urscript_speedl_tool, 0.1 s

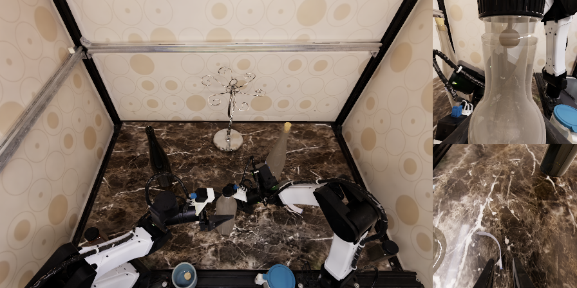R 43 843 391, -83 56 -2, -3 -1 100, 22. L 31 674 305, 99 2 17, 17 0 -99, 64. Camera 899, 0 77 63, 100 0 0

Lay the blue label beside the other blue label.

speedl(in_tool([-0.017, 0.001, 0.030, 0.03, -0.03, 0.03]), a=5) # right
rq_move(189) # right
speedl(in_tool([0.000, 0.000, 0.000, 0.00, 0.00, 0.00]), a=5) # left
rq_move(193) # left
